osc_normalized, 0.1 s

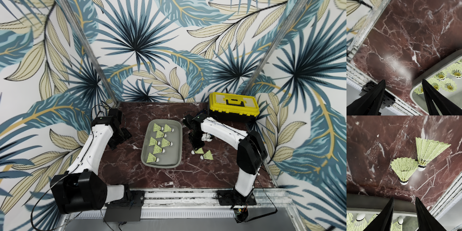R 264 -93 91, -12 -3 -99, -95 -27 12, 42. L 261 344 159, 12 11 -99, 70 -72 0, 74. Camera -43 58 798, 62 -2 -78, -1 -100 2

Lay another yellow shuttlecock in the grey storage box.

[0.000, 0.002, -0.066, 0.004, -0.002, 0.002, 0.08, 0.000, 0.000, 0.000, 0.000, 0.000, 0.000, -0.56]
